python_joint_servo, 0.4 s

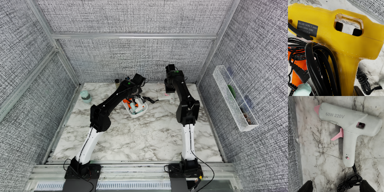R joints 7 135 137 -69 4 92, 539 -252 160, 39 -3 -92, -92 -8 -39, 54. L joints -35 144 145 -61 -19 -58, 514 7 151, 58 -1 -81, 38 -88 28, 35. Camera -126 -52 881, 63 -1 -77, -1 -100 0
right.servo_j([0.126, 2.353, 2.389, -1.201, 0.076, 1.606])
right.gripper.move(0.054)
left.servo_j([-0.609, 2.505, 2.532, -1.063, -0.333, -1.015])
left.gripper.move(0.035)

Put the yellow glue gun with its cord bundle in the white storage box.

right.servo_j([0.209, 2.473, 2.460, -1.263, 0.206, 1.685])
right.gripper.move(0.055)
left.servo_j([-0.609, 2.609, 2.543, -1.080, -0.330, -1.051])
left.gripper.move(0.000)
